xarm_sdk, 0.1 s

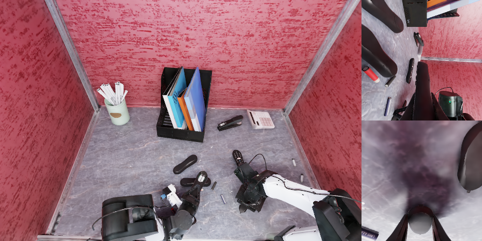R 173 -211 14, 0 0 -100, -57 -82 0, 33. L 203 2 110, 88 -47 -13, 11 -6 99, 20. Camera -111 81 910, 65 -1 -76, -1 -100 1
right.set_servo_cartesian([172.8, -211.4, 13.6, -179.8, 0.2, -34.9])
right.set_gripper_position(289)
left.set_servo_cartesian([203.4, 1.7, 109.8, 97.2, 0.2, 61.9])
left.set_gripper_position(177)

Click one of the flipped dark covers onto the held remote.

right.set_servo_cartesian([170.9, -212.0, 32.3, -180.0, 0.3, -34.9])
right.set_gripper_position(0)
left.set_servo_cartesian([203.4, 1.7, 109.6, 97.3, 0.2, 62.0])
left.set_gripper_position(0)
